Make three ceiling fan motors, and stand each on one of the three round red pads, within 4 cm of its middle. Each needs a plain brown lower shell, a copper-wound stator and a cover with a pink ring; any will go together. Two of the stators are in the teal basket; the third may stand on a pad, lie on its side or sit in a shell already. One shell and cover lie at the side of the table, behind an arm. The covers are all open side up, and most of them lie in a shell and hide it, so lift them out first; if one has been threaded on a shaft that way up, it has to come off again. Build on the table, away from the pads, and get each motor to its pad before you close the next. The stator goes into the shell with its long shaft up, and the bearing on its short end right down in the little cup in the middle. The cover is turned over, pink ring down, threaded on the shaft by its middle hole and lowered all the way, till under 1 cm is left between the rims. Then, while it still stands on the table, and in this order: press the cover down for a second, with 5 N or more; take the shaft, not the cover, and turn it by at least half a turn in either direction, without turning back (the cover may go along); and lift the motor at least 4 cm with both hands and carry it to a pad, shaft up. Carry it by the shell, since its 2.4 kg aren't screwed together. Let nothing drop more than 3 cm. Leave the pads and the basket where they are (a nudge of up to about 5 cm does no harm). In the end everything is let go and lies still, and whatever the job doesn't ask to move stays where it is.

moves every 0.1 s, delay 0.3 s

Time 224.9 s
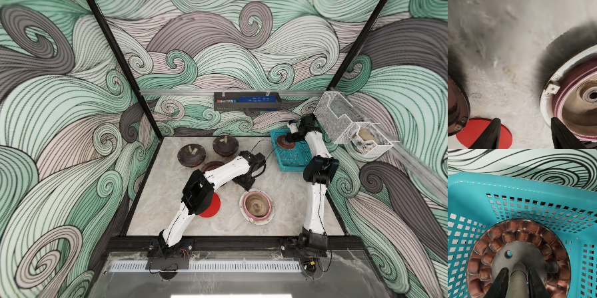C550 R613677419490582556598500519019 L528681330499600501575501434055

L525495480499514497500
L524496480499514497500
L520495481499512498500
L518494483499510497500
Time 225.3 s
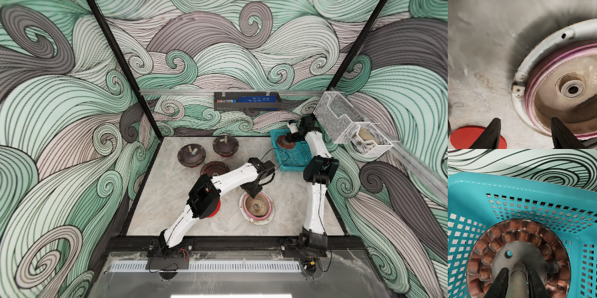C550 R613677419490582556598500519019 L537683321499600501563501422055

L517494485499509497500
L512493489499507497500
L511493492499505497500
L509492493499504497500
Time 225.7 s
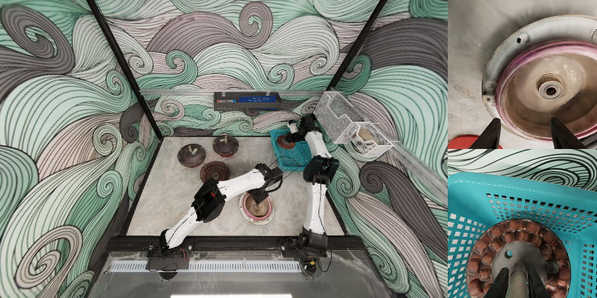C550 R613677419490582556598500519019 L542684315499600500553501415055

L510492492499504497500
L510492491498505497500
L510492491498505497500
L509492491498504497500
